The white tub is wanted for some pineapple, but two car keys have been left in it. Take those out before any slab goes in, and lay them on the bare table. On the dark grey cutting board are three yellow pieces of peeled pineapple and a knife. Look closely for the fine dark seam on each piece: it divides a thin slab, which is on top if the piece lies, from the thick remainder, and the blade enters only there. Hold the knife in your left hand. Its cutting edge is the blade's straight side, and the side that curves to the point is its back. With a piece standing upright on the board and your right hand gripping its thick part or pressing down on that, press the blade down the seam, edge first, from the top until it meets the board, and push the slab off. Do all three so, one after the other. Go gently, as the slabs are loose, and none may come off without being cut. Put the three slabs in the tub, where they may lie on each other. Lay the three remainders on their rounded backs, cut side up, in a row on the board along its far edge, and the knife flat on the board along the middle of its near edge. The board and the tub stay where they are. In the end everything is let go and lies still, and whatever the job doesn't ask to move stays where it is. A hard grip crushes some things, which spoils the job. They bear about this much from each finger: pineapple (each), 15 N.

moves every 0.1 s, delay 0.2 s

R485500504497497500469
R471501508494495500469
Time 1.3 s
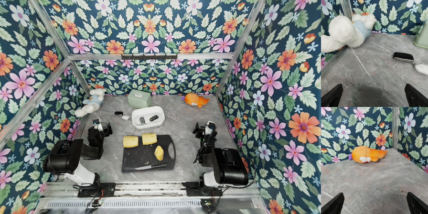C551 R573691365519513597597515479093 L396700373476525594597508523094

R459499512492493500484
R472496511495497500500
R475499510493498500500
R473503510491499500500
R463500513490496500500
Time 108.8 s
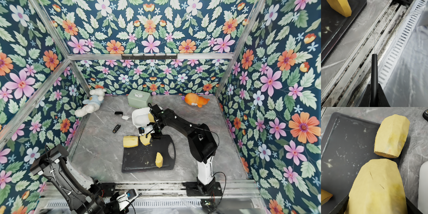C551 R480697342453587486463495593066 L467701263558573536551501414009

R499475502523493482500
R498476504523493482500
R499483504522493481500
R500488504521493479500
R501491504520494478500
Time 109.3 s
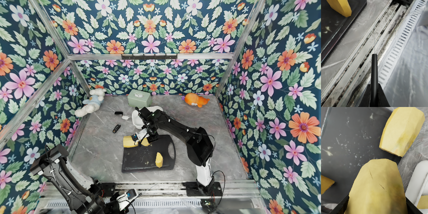C551 R479694338477597502451486586066 L467701263558573536551501414009

R501491505520494478500
R501491505519494478500
R502492505519495478500
R503498506515496480500
R505503506511497482500
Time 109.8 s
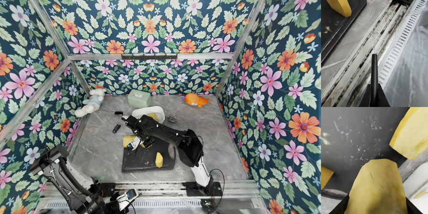C551 R477698336502599516439489578066 L467701263558573536551501414009

R506498508508499488500
R506497509506499491500
R504495508505499494500
R501495508504499495500
R501493507504499496500
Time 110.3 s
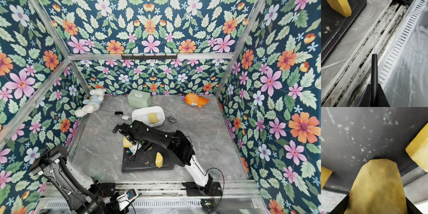C551 R478705335520596520435498576066 L467701263558573536551501414009

R501493507504499497500
R502492506505499497500
R502494506504499497500
R502494506504499497500
R502497506505499497500
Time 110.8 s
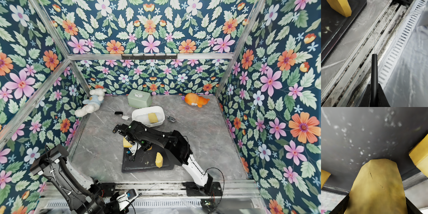C551 R478707336523596519435501576066 L467701263558573536551501414009

R502499506505499498500
R502500506505499498500
R502500506505499498500
R503500506505499498500
R503499506504499498500
R503499506504499498500
R502499506504499498500
R502499506504499498500
R502499506504499498500
R502499506504499498500
R502499506503499499500
R501499505
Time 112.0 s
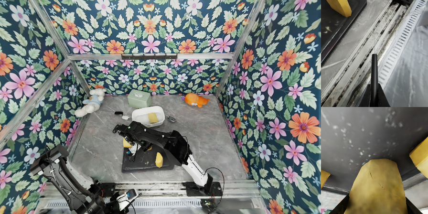C551 R478708335524595520434501575066 L467701263558573536551501414009

R501499504
R501499504
R501499504502500500522
R501498504502500500522
R500476502504500506512
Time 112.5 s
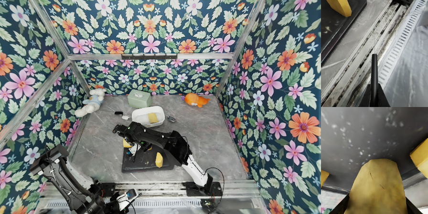C551 R478708336525594522434500575070 L467701263558573536551501414009

R498454499506500511500
R502440492507505516500
R504431486507509519500
R509445479503516518500
R513465473499520514500
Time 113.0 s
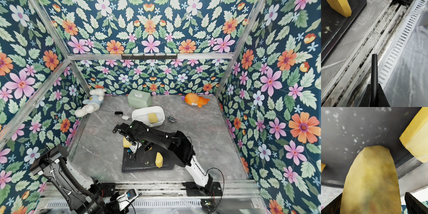C551 R479699338519594530435489575087 L467701263558573536551501414009

R515485467493522511500
R515494464491524510500
R513493462490524511500
R512490462491525512500
R511488462491525513500
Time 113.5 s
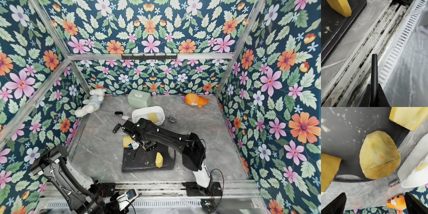C551 R485690333515595529457480588087 L467701263558573536551501414009

R511489462490526513500
R511490461490526512500
R511491461490526512500
R510492462490524512500
R509492465490522511500
